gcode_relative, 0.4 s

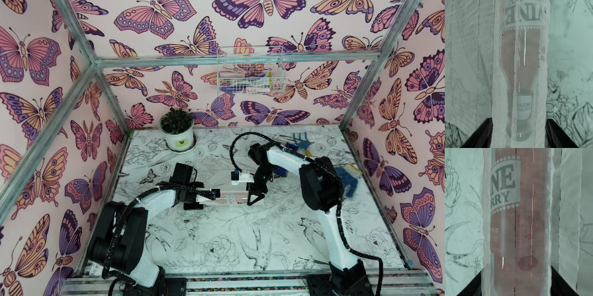R 316 -35 28, -41 42 -81, 89 -2 -46, 53. L 315 153 46, 31 -43 -85, -94 -1 -35, 57. Camera -121 65 889, 64 0 -77, -2 -100 -2

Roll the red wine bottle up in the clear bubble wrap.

T1 G91 G1 X-34.7 Y-2.2 Z0.4 A-0.3 B7.4 C0.4 S50.8
T2 G91 G1 X-31.3 Y-1.5 Z3.1 A-0.5 B6.6 C-0.4 S52.4
